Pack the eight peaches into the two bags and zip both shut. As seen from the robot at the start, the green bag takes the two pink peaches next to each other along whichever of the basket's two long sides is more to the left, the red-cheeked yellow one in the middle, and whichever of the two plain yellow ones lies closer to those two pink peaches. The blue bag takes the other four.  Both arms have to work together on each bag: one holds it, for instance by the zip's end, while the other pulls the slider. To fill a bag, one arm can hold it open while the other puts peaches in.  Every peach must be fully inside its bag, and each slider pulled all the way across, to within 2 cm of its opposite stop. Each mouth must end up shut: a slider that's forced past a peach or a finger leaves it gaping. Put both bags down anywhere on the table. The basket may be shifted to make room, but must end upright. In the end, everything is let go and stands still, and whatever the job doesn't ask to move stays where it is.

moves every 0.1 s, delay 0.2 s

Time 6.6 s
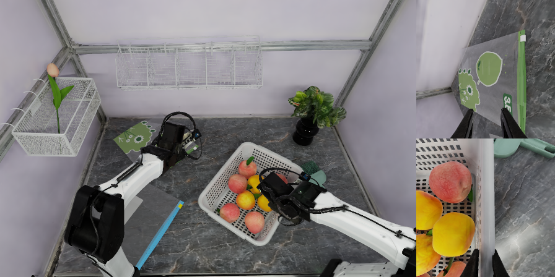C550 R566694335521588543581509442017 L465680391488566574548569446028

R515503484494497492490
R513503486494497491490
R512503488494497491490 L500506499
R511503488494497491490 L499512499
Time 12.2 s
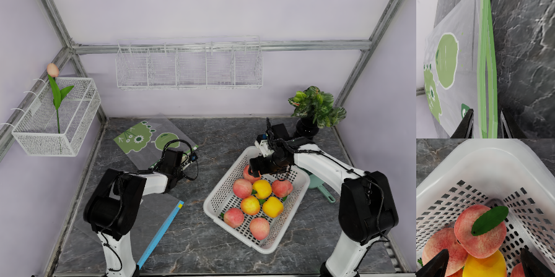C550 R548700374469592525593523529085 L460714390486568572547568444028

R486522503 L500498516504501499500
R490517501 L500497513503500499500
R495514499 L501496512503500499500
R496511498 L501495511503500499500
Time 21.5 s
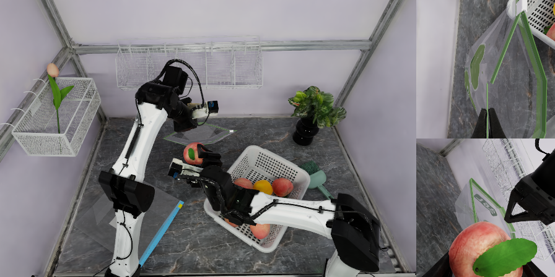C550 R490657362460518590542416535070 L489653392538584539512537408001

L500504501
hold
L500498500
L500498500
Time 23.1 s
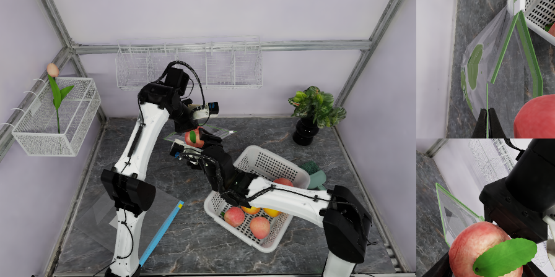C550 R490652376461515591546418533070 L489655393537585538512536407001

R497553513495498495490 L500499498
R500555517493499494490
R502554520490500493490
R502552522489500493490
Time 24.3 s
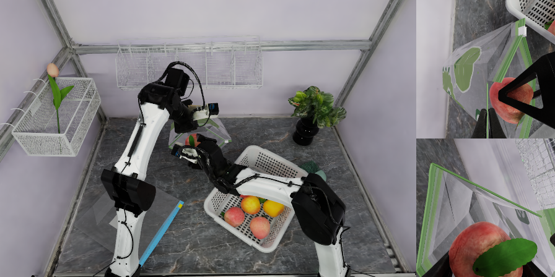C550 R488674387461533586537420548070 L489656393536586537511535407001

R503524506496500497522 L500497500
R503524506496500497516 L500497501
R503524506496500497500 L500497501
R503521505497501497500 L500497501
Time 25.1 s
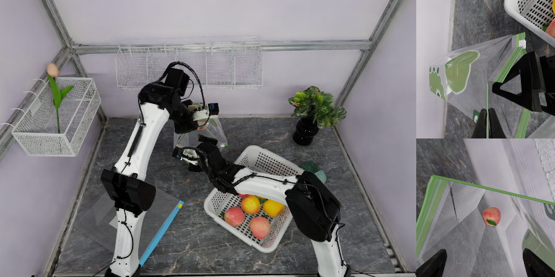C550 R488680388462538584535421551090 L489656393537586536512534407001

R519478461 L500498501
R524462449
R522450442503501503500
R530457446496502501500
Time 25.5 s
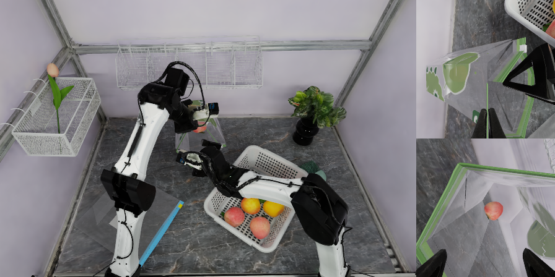C550 R493681383463541583533422553090 L489656393537585537512535407001

R539471453488504499500
R553492466475508496500
R561511471464510493500
R565520474456513493500
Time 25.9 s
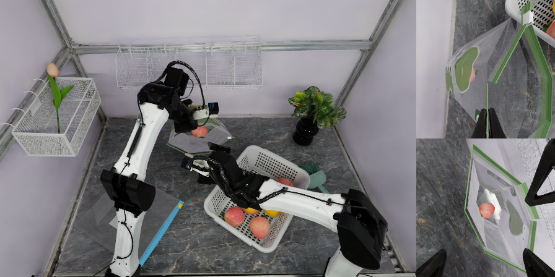C550 R499666367461543581536425556090 L489655393537585537512535407001

R568520473451515495500
R568520466448518497500
R566521461446521498500
R556532462449520498500
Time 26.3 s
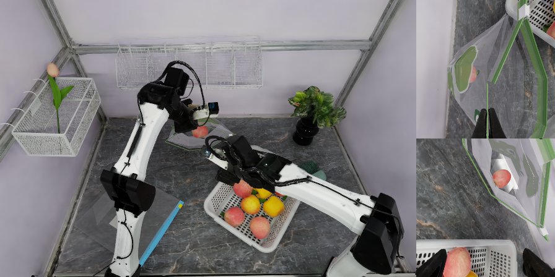C550 R517668365473572564543450575090 L489655393537585537512536407001

R547543462452519498500
R529549467465511497500
R513545474479505498500
R502533482490501500500
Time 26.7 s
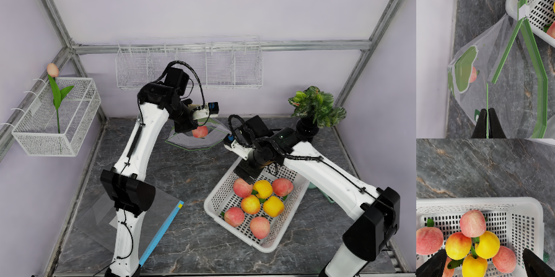C550 R534674361484593532562484577090 L489655393537585537512536407001

R499526487494499500500
R497513494
R497507496
R498506495
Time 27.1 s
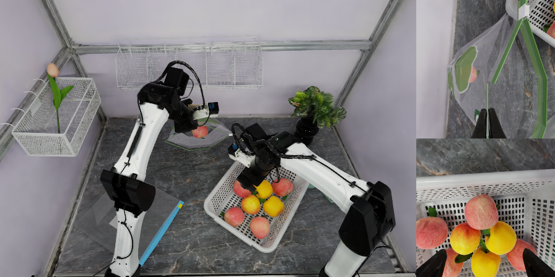C550 R537684357486597520565493576090 L489655393537585537512536407001

R500507493
R501507492498498499500
R501506493
R500502495
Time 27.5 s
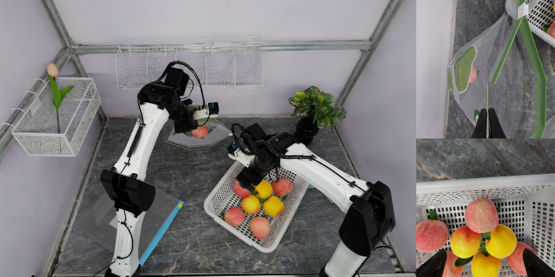C550 R536685357485597521565494576090 L489655393537585537512535407001

R498498498
R498497498
R499497499
R500498499
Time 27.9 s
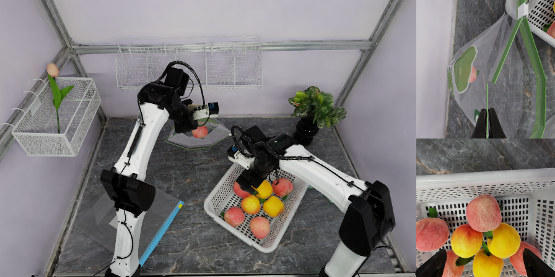C550 R536686356486597519565494576090 L489655393537585537512535407001

R501498500
R501497500
R501498500
R501498500
R501498500
R501498500
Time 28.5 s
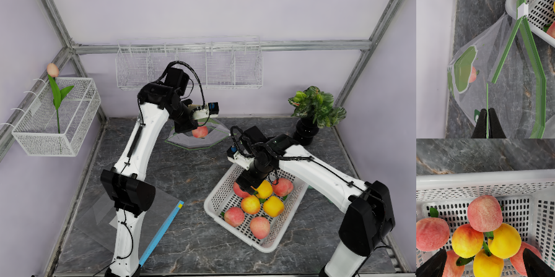C550 R536686356486597519564494577090 L489655393537585537512535407001

R501498500
hold
hold
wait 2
R498510502
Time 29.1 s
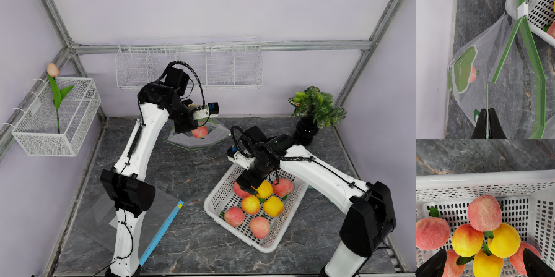C550 R536686356485597519564494577090 L489655393537585537512536407001

R496520504
R494534507
R491543511
R489547514
R487548515
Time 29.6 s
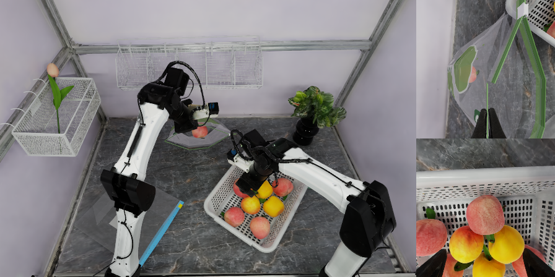C550 R536691356486597519564494577090 L489655393537585537512536407001

R488542514
R489537513
R491529510
R493524508
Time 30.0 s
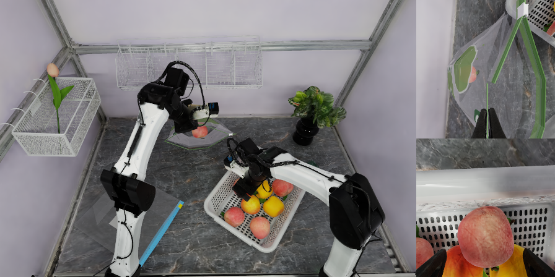C550 R534703358486597519564494577090 L489655393537585537512536407001

R494517505
R496513503
R497512501498501499464
R499512500498501499464
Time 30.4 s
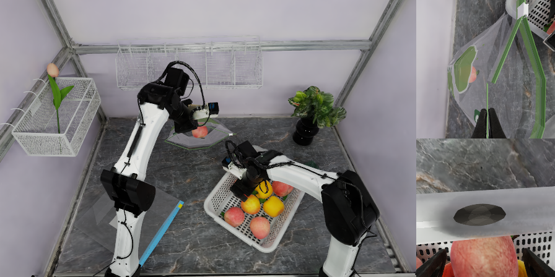C550 R533707361485597521564493577090 L489655393537585537512536407001

R499512499497501498481
R499512499497500498490
R499511499497500498490
R499509499498501499490
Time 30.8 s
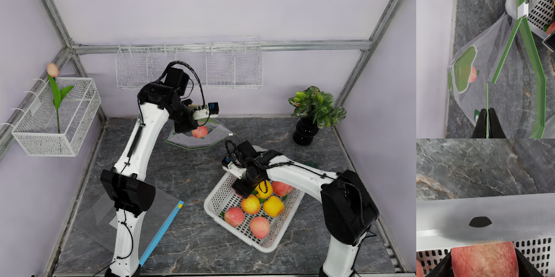C550 R533708361484596521564493577065 L489655393537585537512536407001

R500499498
R501490497
R503468493
R506446491
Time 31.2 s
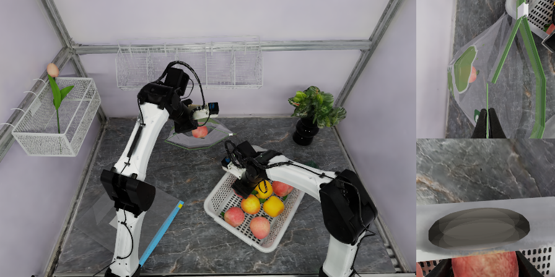C550 R532708361485597521564493577065 L489655393537585537512536407001

R502429490
R499418490502500501490
R486424491517491500490
R477437491532482499490
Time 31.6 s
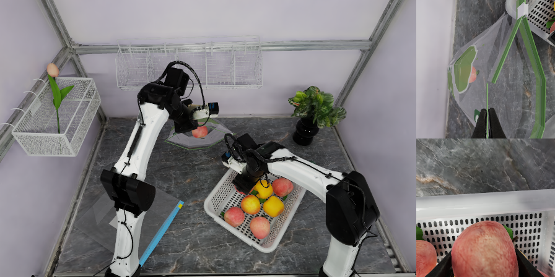C550 R532697360485597519564494577065 L489655393537585537512536407001

R465448493543478498490
R456451505551478499490
R449448520556482502490
R446444526558486505490
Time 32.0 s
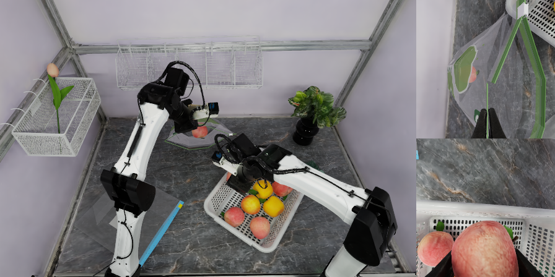C550 R523681354479590539547474584065 L489655393537585537512536407001

R445437527557492509490
R444428526556495513490
R450427524550499516490
R457436522543503516490
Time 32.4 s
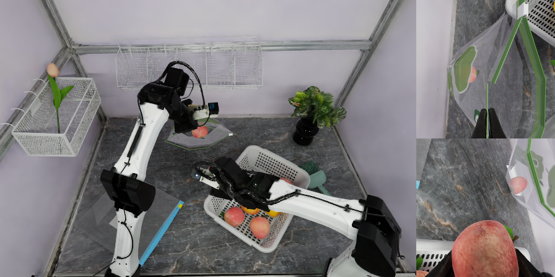C550 R505675356467563570530437572065 L489655393537585537512535407001

R472450517532505513490
R483458513524505511490
R494464509517505509490
R500470506511504508490
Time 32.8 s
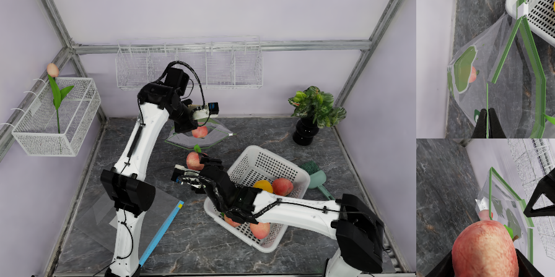C550 R491665360459532585534418547065 L489655393537585537512535407001

R502478504507504506490
R502484503505503505490
R502486502504503504490
R502487502504503504490
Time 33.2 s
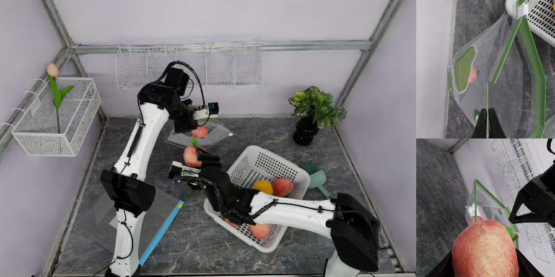C550 R489660362459522588538416539065 L489655393537585537512535407001

R502489501503502503490
R501492501502501503490
R501495500
R501497500
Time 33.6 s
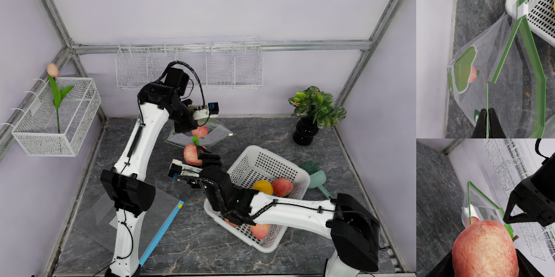C550 R490657362460519590541416536065 L489655393537585537512535407001

hold
hold
hold
R501500507
